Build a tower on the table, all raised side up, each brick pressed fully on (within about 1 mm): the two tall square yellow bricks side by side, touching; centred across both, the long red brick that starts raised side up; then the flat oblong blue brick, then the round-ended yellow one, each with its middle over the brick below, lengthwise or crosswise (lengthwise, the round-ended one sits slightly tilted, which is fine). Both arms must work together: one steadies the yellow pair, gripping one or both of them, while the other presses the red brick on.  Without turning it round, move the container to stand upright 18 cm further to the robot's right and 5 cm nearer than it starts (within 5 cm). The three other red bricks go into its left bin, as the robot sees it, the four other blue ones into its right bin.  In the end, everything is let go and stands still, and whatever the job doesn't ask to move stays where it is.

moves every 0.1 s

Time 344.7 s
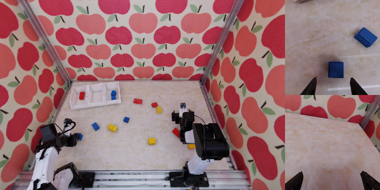C551 R562701381510534593598481496094 L392704338503580560600502492058

L506495503506504499500
L506494504506503499500
L506495504505503498500
L506495503505503498500
L506495503505503498500
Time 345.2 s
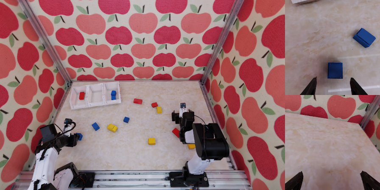C551 R562701381510534593598481496094 L392703338504578562599502490058

L505496502504502498500
L503497502503501499500
L502498501
hold
hold
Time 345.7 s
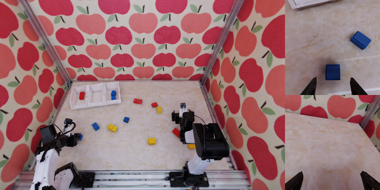C551 R562701381510534593598481496094 L393702339506576565599502489058

hold
hold
L500509503
L500515505
L500519506
L499513506
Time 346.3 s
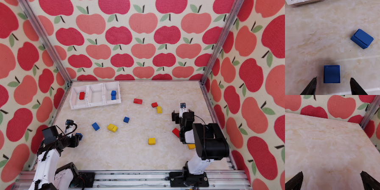C551 R562701381510534593598481496094 L394707339507576564599501488058

L498509508
L497506508
L497507507
L496508506
L496508506
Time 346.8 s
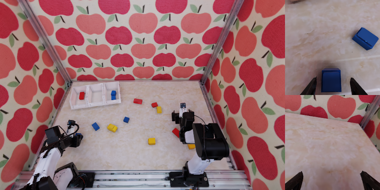C551 R562701381510534593598481496094 L394710341507576564599500488058

L497508506
L497505505
L497503504
L497501502
L497501501
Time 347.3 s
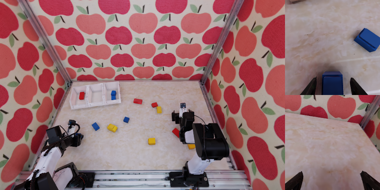C551 R562701381510534593598481496094 L394712342507575565599501488058

L498502500
L498502500
L498502500
L499502500499499500460
L499501500499499500460
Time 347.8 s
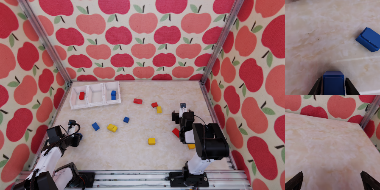C551 R562701381510534593598481496094 L393712342506576565599502489036

L500500500500500500475
L500500500500500500485
L500500500500500500485
L500500500500500500485
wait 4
L503486504
L505472509500499500490
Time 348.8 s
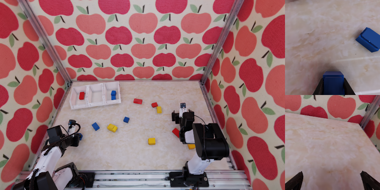C551 R562701381510534593598481496094 L394712343506577564599502489031

L510465520500498500490
L512464530500496500490
L514472532498494499490
L507483522497493499490
L505484524498491499490
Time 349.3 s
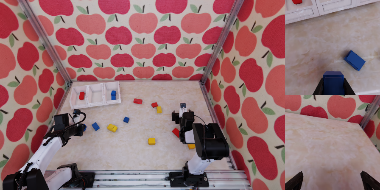C551 R562701381510534593598481496094 L401701354506577563599502489031

L507481528499491499490
L512478537500492500490
L508482529501494500490
L507483529501493500490
L508483532501493500490
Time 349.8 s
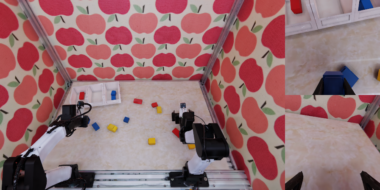C551 R562701381510534593598481496094 L406697365503578562600501494031

L513479540501493500490
L510482531501494500490
L508484530501494500490
L509487530500493501490
L513486537500494501490
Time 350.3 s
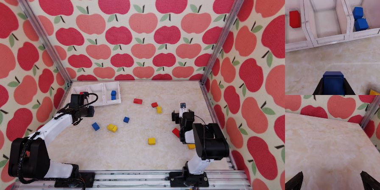C551 R562701381510534593598481496094 L412692379501578563600501498031

L511488529500495501490
L508488529500494500490
L509488530500494501490
L513487537500494501490
L511490528500495501490
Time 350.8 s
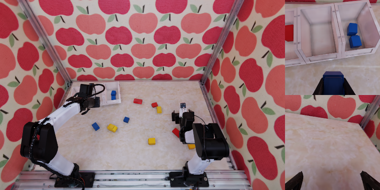C551 R562701381510534593598481496094 L419688393499577564600500502031

L510492527499495501490
L509493529499494501490
L513491537499494501490
L510494528499495501490
L510496526499495501490
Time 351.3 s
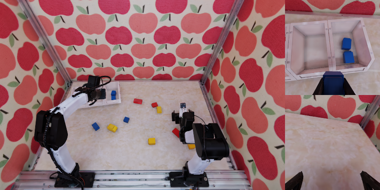C551 R562701381510534593598481496094 L425685406496577564600500506031

L510497527499495501490
L514496536499495502490
L510498527499496502490
L509502526499495502490
L509504527498495502490
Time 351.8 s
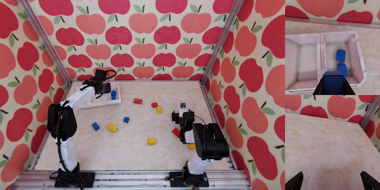C551 R562701381510534593598481496094 L431684418494576565600500509031

L513503536499494502490
L510505526499495502490
L508515520498495502490
L506521519497495502490
L505519521499496502490
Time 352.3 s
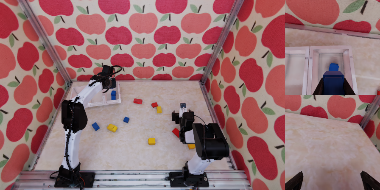C551 R562701381510534593598481496094 L437687431492575566599499513031

L502525513498497502490
L498527502498498502490
L497523501499498502490
L497522501
L497514504
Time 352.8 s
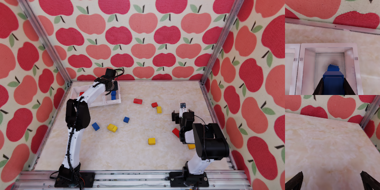C551 R562701381510534593598481496094 L437696432491577563599500514031

L498512505502498501490
L498512504
L498513503
L497514502
L498515502
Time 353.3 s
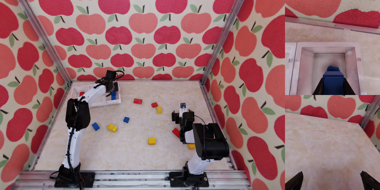C551 R562701381510534593598481496094 L437699432491576564599500515031

L498512503
L498510503
L498509502
L497510501
L497511500
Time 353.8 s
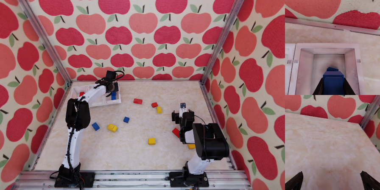C551 R562701381510534593598481496094 L437699433491575565599499515031

L497511500499499502514
L497510500499499502510
L498506500499499501508
hold
hold
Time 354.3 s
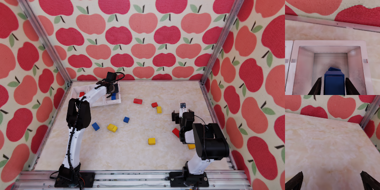C551 R562701381510534593598481496094 L437703433489576564599501516041

L500497500
L501497500
L500497500
L500497500
L500498500
L501498500
L501497500
L500498500
L500498500
L500498500
L500498500
L500498500
L500498500
L500498500
L500489500
L500481500
L500474500
L500472499
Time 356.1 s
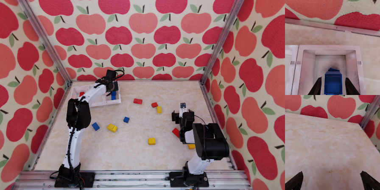C551 R562701381510534593598481496094 L437697434489575565599500516041

L500472495499501501500
L501471491498502501500
L507476478495505501517
L513479466493508501517
L517478460493509500510
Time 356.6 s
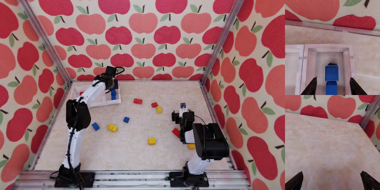C551 R562701381510534593598481496094 L439690429490578562599502513057

L520480455494511500500
L520484455494511499500
L519492455494511500500
L520499456494511500500
L520503455493511500500
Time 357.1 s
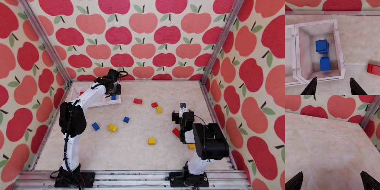C551 R562701381510534593598481496094 L447688413496583555600503501057

L520503456494511499500
L520502458495511499500
L520503458495511499500
L520503460496511498500
L520506460496511498500
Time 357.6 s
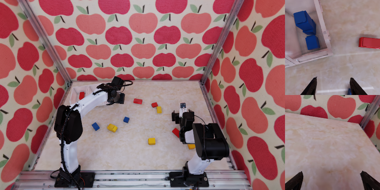C551 R562701381510534593598481496094 L455693396502588547599504489057

L519509460496511499500
L520509462496510499500
L520511463496510498500
L518512466496510498500
L514511469496508498500
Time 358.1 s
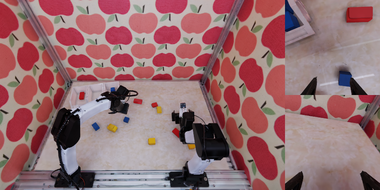C551 R562701381510534593598481496094 L462700381506592539597504477057

L512508476497507498500
L510506481498506498500
L508505484499505498500
L506504486499505498500
L505502488499504498500
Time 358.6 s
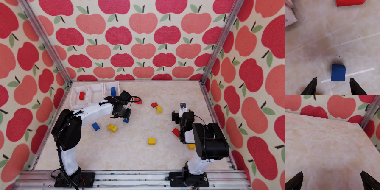C551 R562701381510534593598481496094 L466705375507593535596503471057

L504501490500504498500
L504501490500504498500
L503502489500504498500
L504501489499504498500
L503499491500503498500
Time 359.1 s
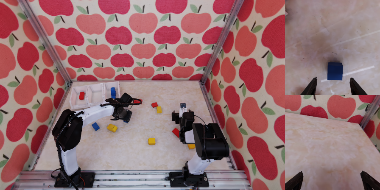C551 R562701381510534593598481496094 L467707373508594533595503469057

L502497493500503498500
L501497494500502498500
L500496495
L500496495
L500496495
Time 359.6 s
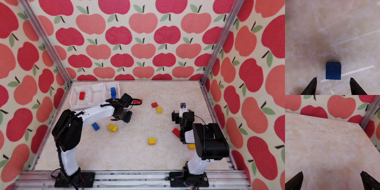C551 R562701381510534593598481496094 L467707372509594533595502468057

L500496496
L500497497
hold
hold
hold
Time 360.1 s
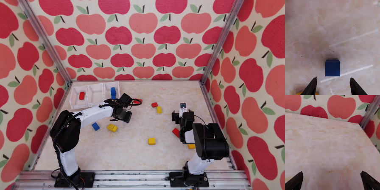C551 R562701381510534593598481496094 L467706371511594533594501467057

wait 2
L500509501
L500516502
L500520503
L501519504
L502519505
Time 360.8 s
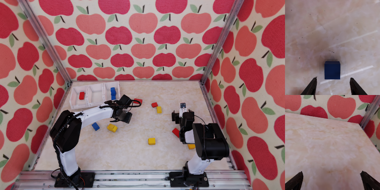C551 R562701381510534593598481496094 L468708371512593535594500467057

L501520504
L500523503
L499524503498500502500
L499524503498500502500
L500523503498500502500
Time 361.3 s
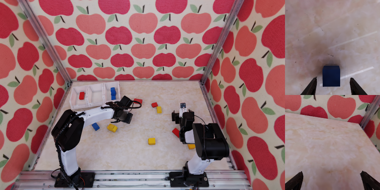C551 R562701381510534593598481496094 L469711372513593536594500466057

L500520502497500502500
L499518501497500502500
L498515501497500502500
L498514501498500502500
L498514500498500502500
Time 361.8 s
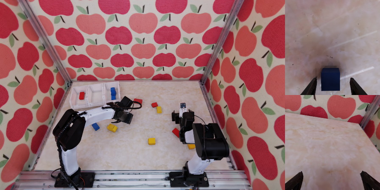C551 R562701381510534593598481496094 L469713373513593535594500466057

L498514500498499502500
L497513499497499502500
L498508499498499502460
L498503500499499501460
L499499501500499500475
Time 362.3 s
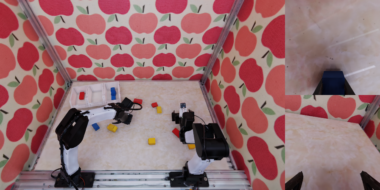C551 R562701381510534593598481496094 L469717372511594533594501466030

L499499501500499500485
L499499501500499500485
L499499501500500500485
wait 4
L497484503500498500490
L495468505501496500490
L486453519502491500490
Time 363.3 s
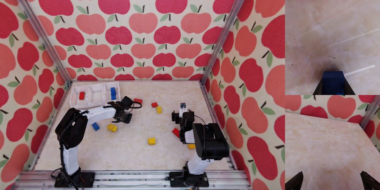C551 R562701381510534593598481496094 L468714374510594532595501467030

L478443531503486499490
L467441541504482499490
L460448543503480500490
L462466536501483502490
L467483529499485503490
